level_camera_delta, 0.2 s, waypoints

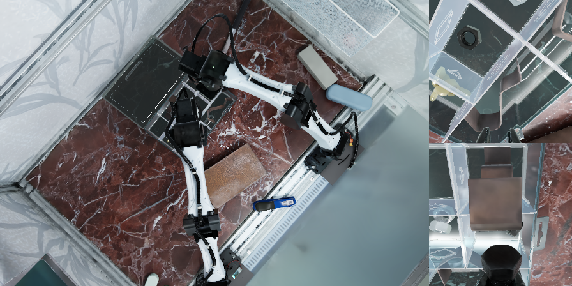R -12 1053 264, -4 100 4, 62 0 79, 15. L -82 1062 96, -5 100 5, 100 6 -1, 14. Camera 1157, 0 100 7, 100 0 0

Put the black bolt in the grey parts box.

R503521496502500500485 L500523495489498498501
